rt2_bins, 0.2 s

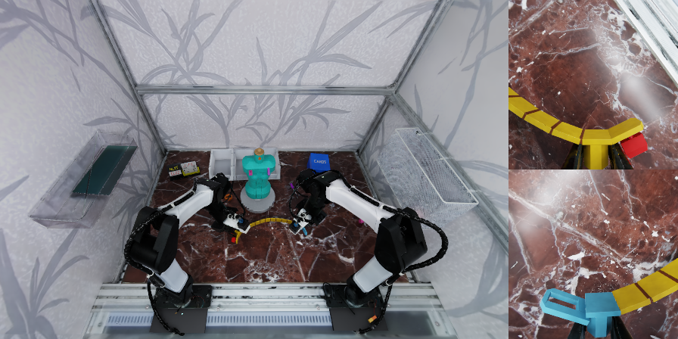R 237 -146 118, -12 15 -98, 73 68 2, 18. L 204 122 107, -30 -47 -83, -86 52 1, 18. Camera -120 57 887, 63 -1 -77, 0 -100 1

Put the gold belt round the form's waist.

0 132 132 142 142 140 109 212 133 129 143 120 132 146 214
